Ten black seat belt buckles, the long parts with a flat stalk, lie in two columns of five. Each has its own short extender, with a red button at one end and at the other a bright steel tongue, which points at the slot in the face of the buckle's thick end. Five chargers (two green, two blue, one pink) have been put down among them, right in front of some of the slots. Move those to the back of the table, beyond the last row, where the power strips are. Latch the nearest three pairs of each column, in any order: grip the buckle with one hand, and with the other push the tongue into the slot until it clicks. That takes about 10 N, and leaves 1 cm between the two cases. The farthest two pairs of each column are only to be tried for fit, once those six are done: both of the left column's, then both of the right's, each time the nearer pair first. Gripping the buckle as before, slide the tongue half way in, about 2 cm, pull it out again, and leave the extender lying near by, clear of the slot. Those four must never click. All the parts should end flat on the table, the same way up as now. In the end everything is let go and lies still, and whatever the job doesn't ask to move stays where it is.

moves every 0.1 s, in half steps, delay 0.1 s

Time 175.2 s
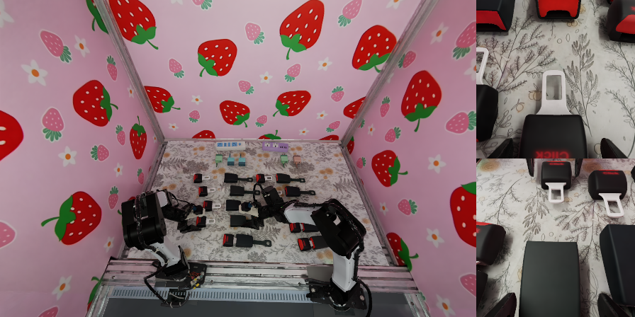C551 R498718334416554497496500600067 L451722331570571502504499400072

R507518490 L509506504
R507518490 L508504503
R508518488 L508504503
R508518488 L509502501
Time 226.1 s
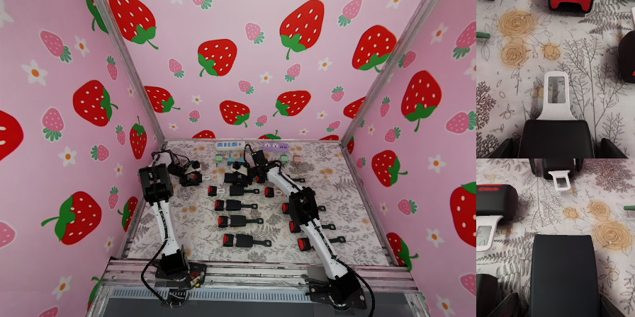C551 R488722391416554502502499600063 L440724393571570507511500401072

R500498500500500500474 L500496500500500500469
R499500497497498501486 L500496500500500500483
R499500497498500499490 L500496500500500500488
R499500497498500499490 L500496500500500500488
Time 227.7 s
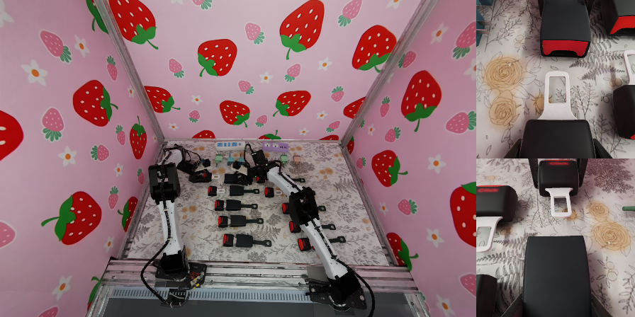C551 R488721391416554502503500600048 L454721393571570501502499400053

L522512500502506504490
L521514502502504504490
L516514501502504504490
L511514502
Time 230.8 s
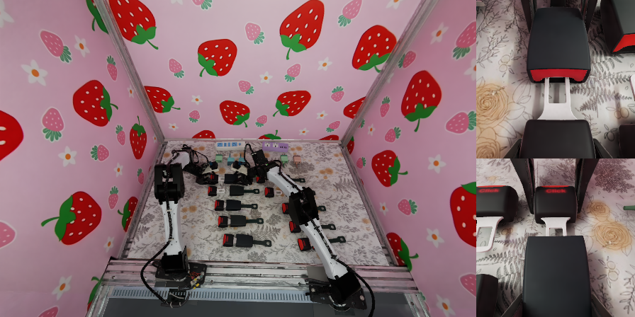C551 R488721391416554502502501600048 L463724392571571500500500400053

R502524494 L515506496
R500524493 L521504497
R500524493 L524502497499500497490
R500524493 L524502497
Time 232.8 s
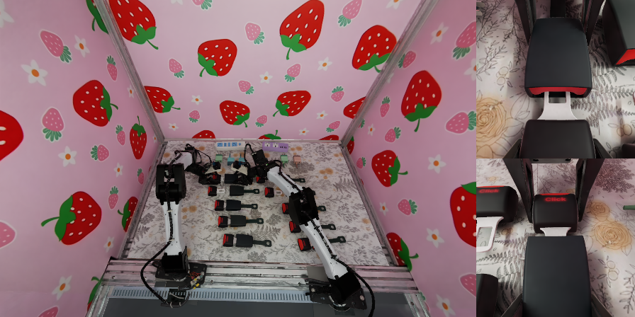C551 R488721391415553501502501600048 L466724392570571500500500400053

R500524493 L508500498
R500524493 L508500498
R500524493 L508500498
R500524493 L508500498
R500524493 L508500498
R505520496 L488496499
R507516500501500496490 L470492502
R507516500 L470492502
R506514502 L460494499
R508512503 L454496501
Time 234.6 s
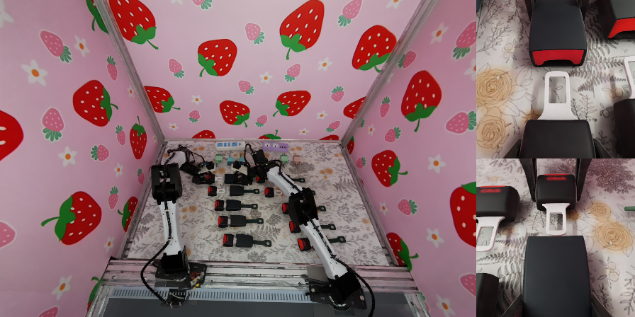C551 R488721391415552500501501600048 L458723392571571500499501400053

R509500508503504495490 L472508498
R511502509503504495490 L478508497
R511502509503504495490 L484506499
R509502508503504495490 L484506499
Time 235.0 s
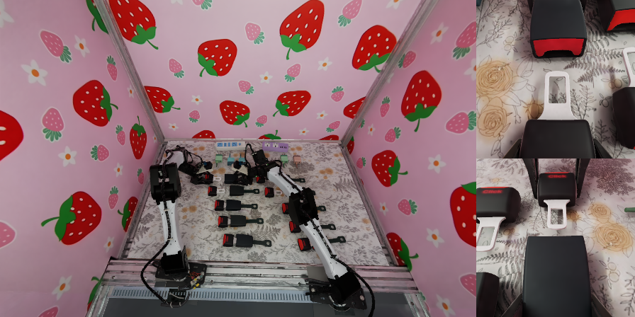C551 R488721391414552500501501600048 L456723392571571501499502400053

R511502509503504495490 L484506499
R509502508503504495490 L484506499
R509502508502504494490 L486506500
R508500506501504496490 L491504499
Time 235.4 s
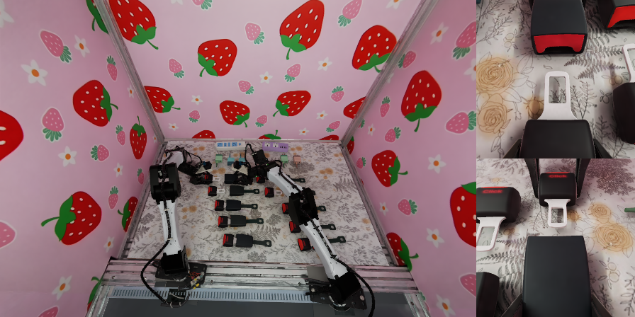C551 R488721391414552500500501600048 L454724392571570500499501400053

R507500507501504496490
R508500506
R507500504
R505500503
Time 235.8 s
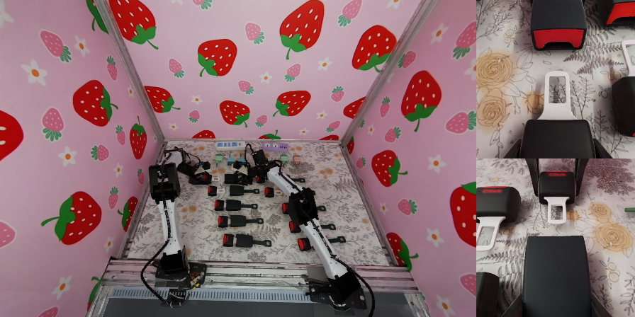C551 R488721391415552500500501600048 L454724392572569500499500400053

R505500503
R502498501501502498514 L500500500499500502526
R501496498500500500514 L500498500499500502526
R506452499502500501511 L508458498499500502519
R508400506504500505500 L518420495
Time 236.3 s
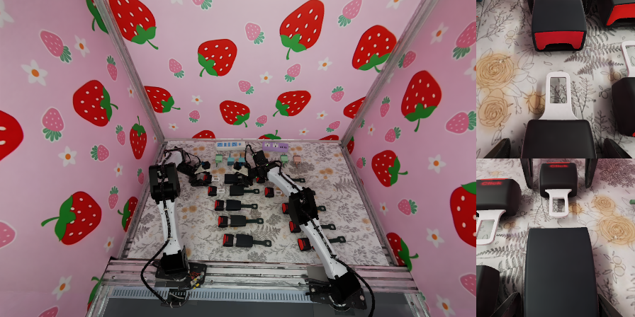C551 R489723391416553499500502600060 L454723392572569500499500400077

R525364502504500505500 L545402487
R542330499506500506500 L571390480
R534346503511498512500 L565408481
R519356508516498516500 L544438484
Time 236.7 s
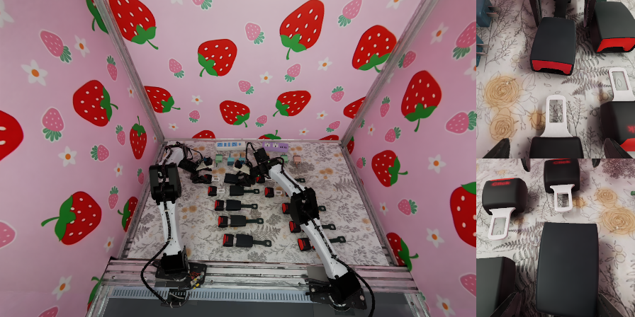C551 R493719389419559497503509600061 L459713391572570499498500400077

R528372504521496516500 L540472483
R548394493519494515500 L549490477496494502500
R562404491518494512500 L566488477
R571396502526496515500 L583472483508498503500
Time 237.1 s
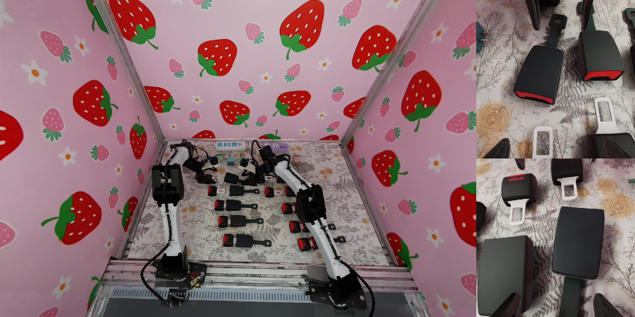C551 R501716385421562495504514599061 L467711387572569496499495400077

R574392508531496518500 L587466493513498502500
R566396506531494518500 L577468496513496502500
R562400505531492518500 L574474497512494501500
R561404502529492517500 L575476495509492501500
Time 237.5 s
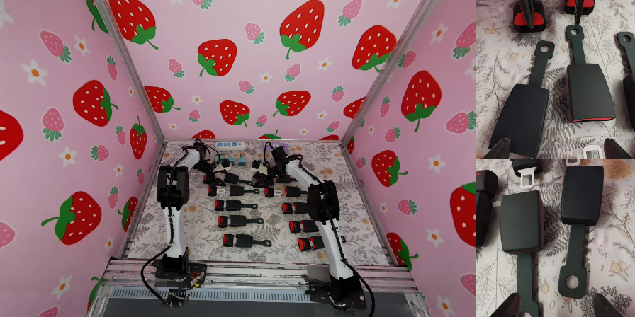C551 R516715383423564496506513599061 L480710383572569494496495400077

R558410496527492518500 L573476496509494501500
R562412493525492517500 L575474495512494501500
R565414496526492515500 L577474496513494502500
R560414497524492514500 L571474494513492502500
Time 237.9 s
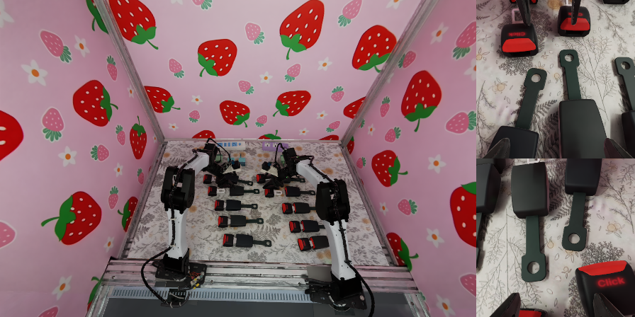C551 R529715381424565496505511599061 L493710380572569493496494400077

R562416493524494514506 L573474498513492502493
R566418491523494513506 L572474500515492503493
R563422492523494513500 L568476502514492504500
R565424496523494513500 L572476500514492504500
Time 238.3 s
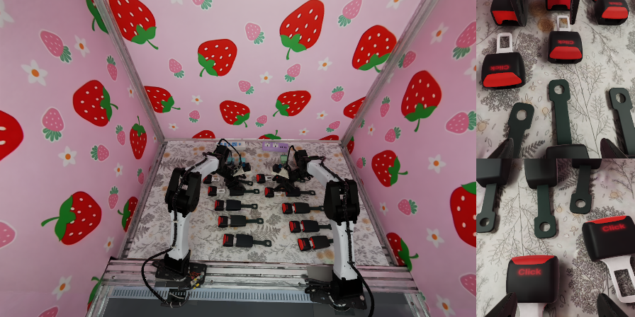C551 R542715377425566496504511599066 L505710376572569492495493400071

R569428493522494510500 L573476498515492503500
R563430492522496510500 L571474502515490503500
R566434491522496507500 L570478503516490501500
R562438493522496507500 L566482506514490500500
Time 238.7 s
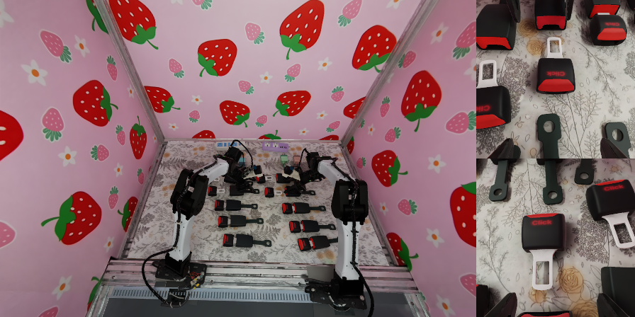C551 R554714374425566496504511599066 L517710372571570491494493400071

R554442498523496506500 L561484509514490500500
R543442500520498506500 L550486514514490500500
R531450501520498506500 L541494518514490500500
R520452506520498506500 L533500522514492500500
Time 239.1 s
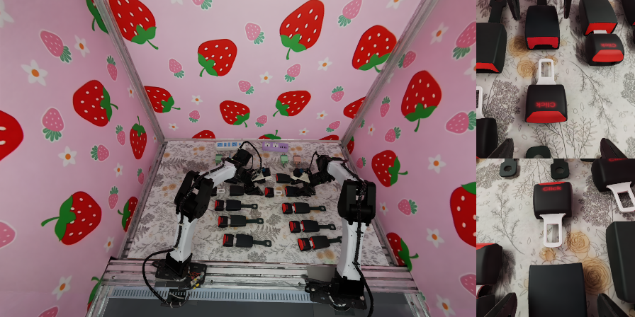C551 R565715371426567495503510599066 L526709369571570491495493400071

R516454508520498506500 L529506524514492500500
R513454513520500506500 L525510524513492502500
R512454515520500506500 L523510523513492502500
R510456514518502505500 L524506521514494500500
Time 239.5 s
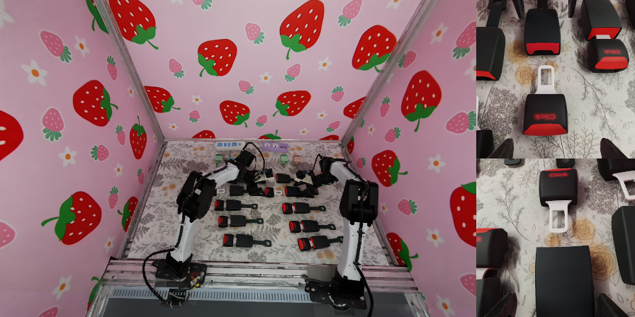C551 R568716370427568495501509600066 L528711369571570492496493400071

R512458515518502505500 L524504521514494500500
R512460515518502505500 L523506520514494500500
R509456518518502505500 L520504521513494499500
R504454519517502507500 L514502522513494499500
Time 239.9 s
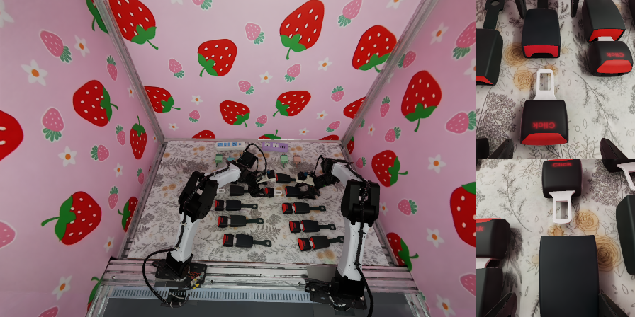C551 R570718369427569495501508600066 L531712369571570492496494400071

R499452519517502507500 L512500522512494501500
R497452519516502508500 L510500521512494501500
R497452519516502508500 L510498521512494501500
R497450519516504508500 L510498521512494501500
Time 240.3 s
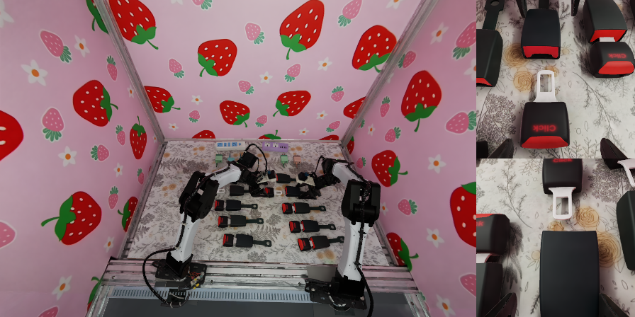C551 R571718369428569495501508600066 L531713369571570493496494400071

R497452519516504508500 L509496518512496501500
R495456518514504507500 L508496513510496499500
R494468516510502507500 L504496508506498499500
R495488511505502503500 L502498504
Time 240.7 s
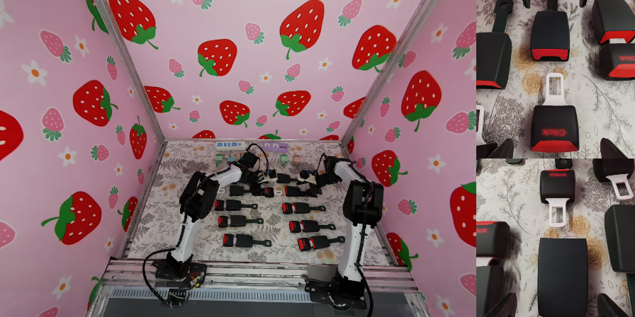C551 R571713371426568499502503600066 L532712371571571497498498400071

R497500508
R498504506
R501504503
R501504503
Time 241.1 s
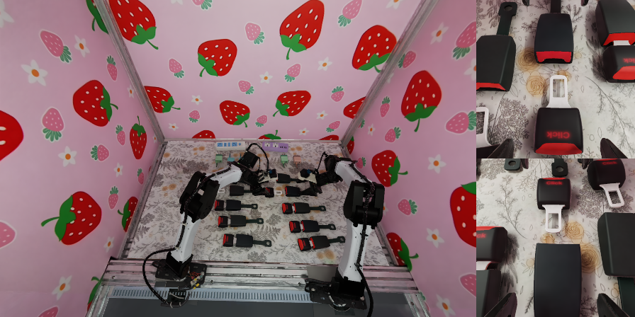C551 R570712371425566501502501600066 L533712372571571499498500400071

hold
hold
R500504500
R501504498
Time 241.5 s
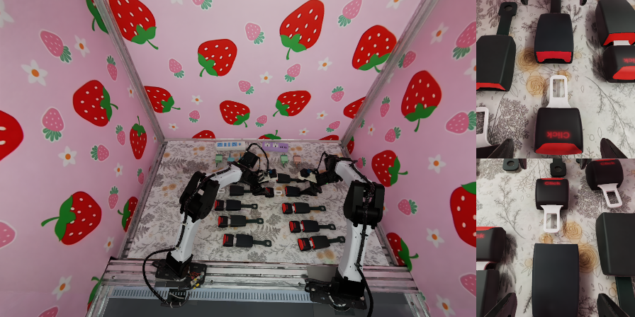C551 R570711372425567501502500600066 L532713372571571498498499400071

R501506498
R501504498
R498504499
R501504498
R501504498
R501504498
R499504497
R501504498
R499520497 L513506499
R498534496500502500500 L528514497
R496544495 L527526499
R497546493 L523536501
R499538497 L516536508
R500534500 L509532511
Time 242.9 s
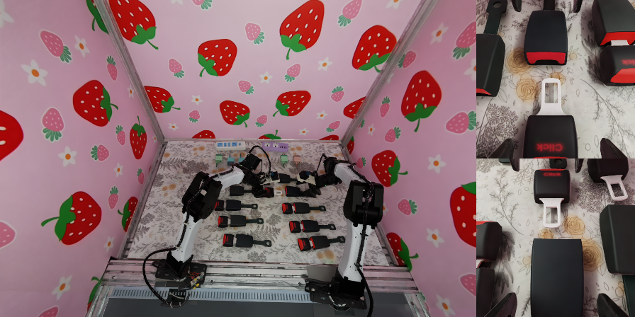C551 R570715372426567503503500600066 L535716370571571497497498400071

R499532494 L506526509
R499532494 L506528506
R498532492494502501500 L506528506
R498534492494502501500 L506532506
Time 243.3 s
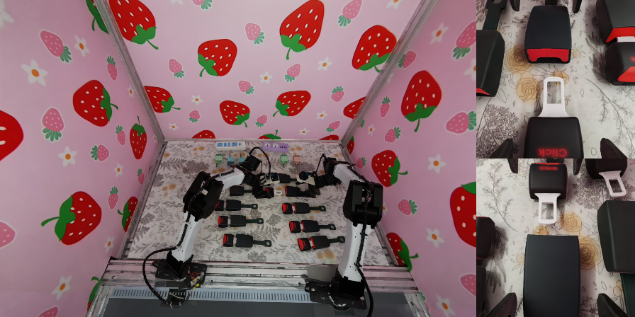C551 R570717373426567504503498600066 L535718370571570497497499400071

R498534489494500501500 L504534505
R498530492494500501500 L504530505
R498526492 L504522505
R498522489 L506516506
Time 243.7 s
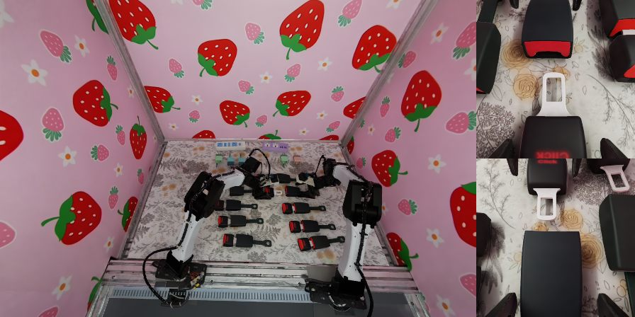C551 R570719373426567504504498600066 L535721370571570497498498400071

R498520489 L504514505
R498520489 L504514505
R498516492 L504514505
R499510494 L502514504
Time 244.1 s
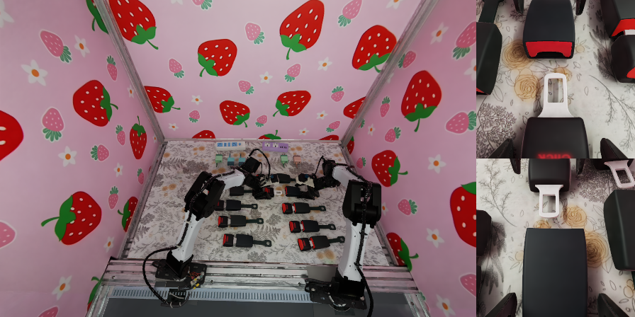C551 R570721372426567503504500600066 L536721371571570498498499400071

R499504497 L503508502
L503502502
L503498502
hold
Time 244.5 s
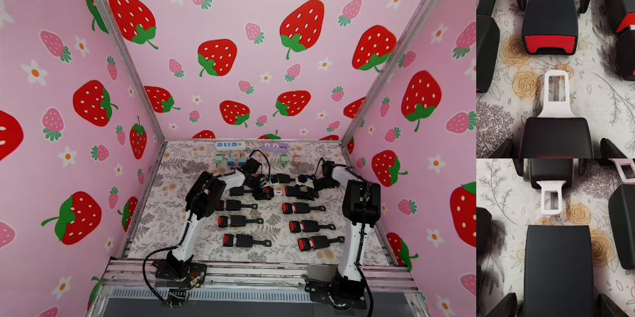C551 R570722371426567502504501600066 L536723371571570498498498400071

hold
hold
hold
R500498500500500500470 L499498502500500500469
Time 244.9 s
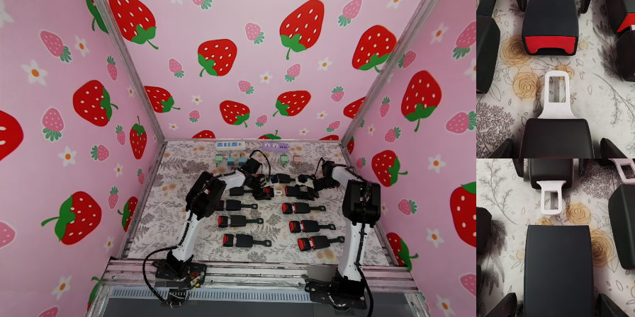C551 R570722371426567502504501600066 L536723371571571498498499400071

R500498500500500500470 L500498500500502500469
R500500500500500500483 L500496500500502500483
R500500500500500500490 L500496500500502500488
R500500500500500500490 L500498500500500500488
